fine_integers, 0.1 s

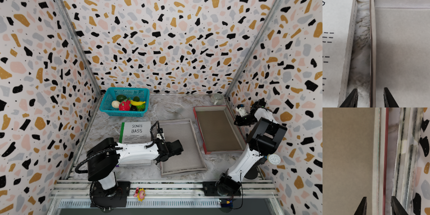R 398 -517 72, 36 5 -93, 9 -100 -2, 33. L 215 41 87, 61 7 -79, 12 -99 0, 35. Camera -136 54 862, 65 -2 -76, 0 -100 2
39761,-51675,7232,-30489,-1306,-5644,3319,21472,4098,8744,-29282,-1727,-10092,3513

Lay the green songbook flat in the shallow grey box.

39685,-51637,8839,-30593,-1281,-5916,3364,21461,4098,9521,-29325,-1739,-10098,3640
